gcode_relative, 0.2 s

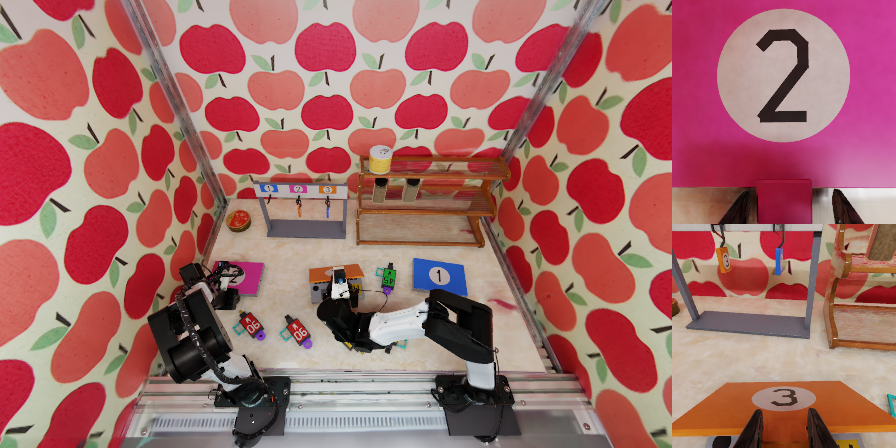R 286 69 122, 97 9 -21, 9 -100 0, 30. L 271 435 20, 41 -3 -91, -6 -100 1, 52. Camera -131 77 889, 64 0 -77, -1 -100 0

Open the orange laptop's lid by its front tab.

T1 G91 G1 X6.3 Y-0.1 Z4.2 A-0.3 B2.9 C-0.1 S19.8
T2 G91 G1 X-4.5 Y1.1 Z10.0 A0.0 B-0.2 C0.0 S52.2
